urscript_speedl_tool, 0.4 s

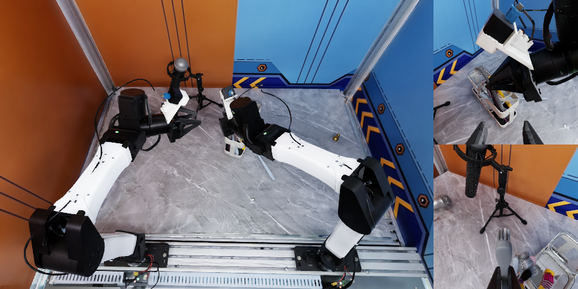R 31 622 517, -35 48 81, 90 -7 43, 5. L -69 555 441, 87 28 40, 42 -1 -91, 34. Camera 849, 0 85 53, 100 0 0

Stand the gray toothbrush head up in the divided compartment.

speedl(in_tool([-0.119, 0.000, 0.031, 0.00, -0.02, -0.01]), a=5) # right
rq_move(255) # right
speedl(in_tool([0.000, 0.000, 0.000, 0.00, 0.00, 0.00]), a=5) # left
rq_move(161) # left
